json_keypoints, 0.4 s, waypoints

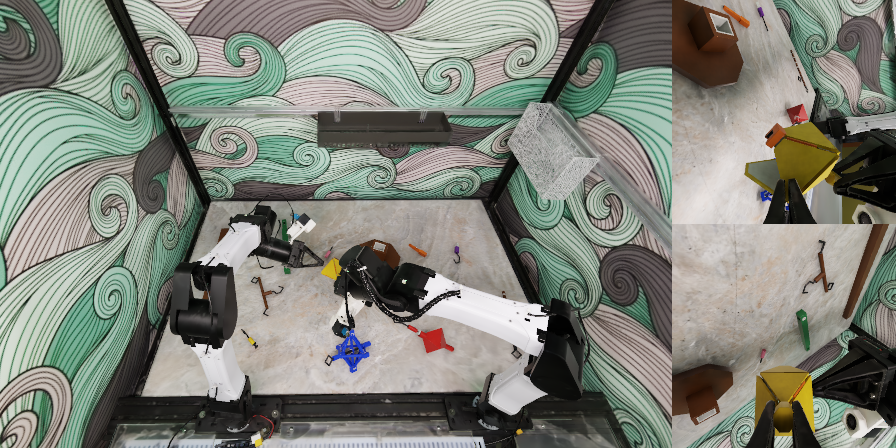R 251 58 194, 47 47 -74, 9 81 57, 13. L 326 114 183, -7 -91 -40, -48 -32 81, 5. Camera -135 75 876, 65 -1 -76, -1 -100 1
{"right": {"points": [194.3, 1.9, 283.5, 249.7, 45.1, 184.9, 252.7, 71.6, 203.5]}, "left": {"points": [335.0, 223.0, 231.8, 320.1, 109.6, 193.5, 332.2, 117.7, 173.1]}}

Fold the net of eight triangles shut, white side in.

{"right": {"points": [194.3, 1.9, 283.5, 250.3, 50.2, 188.5, 252.2, 66.4, 200.0]}, "left": {"points": [335.4, 238.9, 237.5, 316.6, 122.9, 205.7, 336.4, 136.1, 172.3]}}
